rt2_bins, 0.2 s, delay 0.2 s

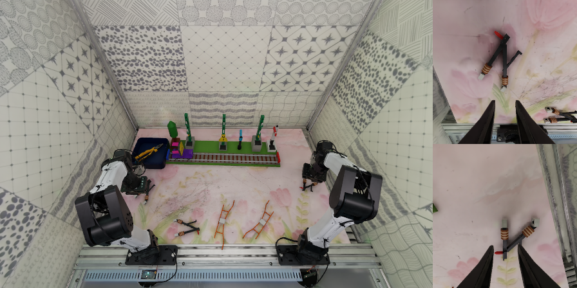R 329 -423 57, 18 -8 -98, -37 -93 1, 40. L 241 394 87, 5 -3 -100, 8 -100 3, 33. Camera -135 44 878, 64 0 -76, 0 -100 0

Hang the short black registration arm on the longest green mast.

0 128 128 127 128 129 128 142 128 128 128 128 128 128 164
